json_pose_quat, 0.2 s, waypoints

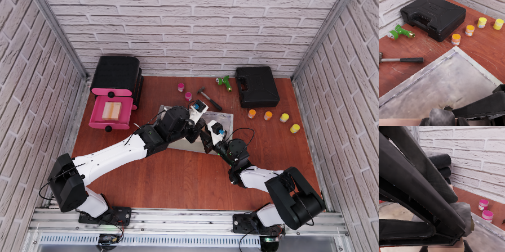R 324 -59 184, 70 71 -1, 71 -70 -1, 20. L 324 -52 231, 61 -60 -53, -70 -71 -1, 22. Camera -94 -28 961, 48 2 -88, 6 -100 1
{"right": {"position": [0.324, -0.059, 0.184], "rotation": [0.273, -0.658, -0.272, -0.647], "gripper": 0.020}, "left": {"position": [0.324, -0.052, 0.231], "rotation": [0.183, 0.807, -0.335, 0.451], "gripper": 0.022}}

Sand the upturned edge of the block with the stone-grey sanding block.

{"right": {"position": [0.324, -0.059, 0.180], "rotation": [0.269, -0.667, -0.275, -0.638], "gripper": 0.005}, "left": {"position": [0.317, -0.055, 0.222], "rotation": [0.186, 0.810, -0.340, 0.440], "gripper": 0.006}}
